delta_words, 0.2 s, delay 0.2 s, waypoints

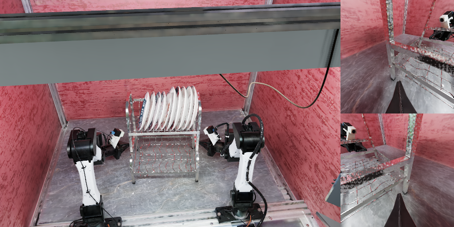R 160 984 1026, -80 26 54, 56 1 83, 0. L -227 985 1012, 76 25 60, 63 -2 -78, 0. Camera 1076, 0 61 79, 100 0 0

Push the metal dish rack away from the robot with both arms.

R left 5 down 2 away 5 tipaway 0 L right 4 down 2 away 5 tipaway 0
